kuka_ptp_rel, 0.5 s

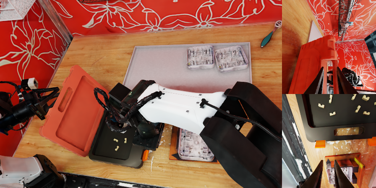R joints 62 98 71 -56 -3 -22, 154 -10 90, 2 14 -99, 99 -13 0, 28. L joints 44 70 36 -44 82 -3, 250 309 195, 70 -70 -13, -1 -19 98, 32. Camera -92 -191 705, 53 32 -79, 19 -95 -26

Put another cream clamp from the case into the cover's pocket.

R: PTP_REL {A1 4.90, A2 17.38, A3 15.41, A4 10.16, A5 1.88, A6 11.48}
R: GRIP(22.6)
L: GRIP(32.3)
